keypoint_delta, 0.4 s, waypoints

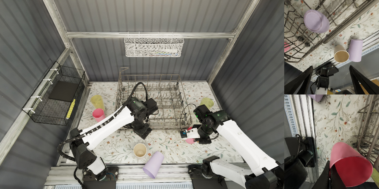R 302 732 262, -12 99 -4, -5 4 100, 4. L -23 669 286, 0 100 2, 79 1 -61, 87. Camera 884, 0 77 63, 100 0 0

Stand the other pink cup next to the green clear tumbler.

R587505586491501519512501506 L501568461458504485522494531
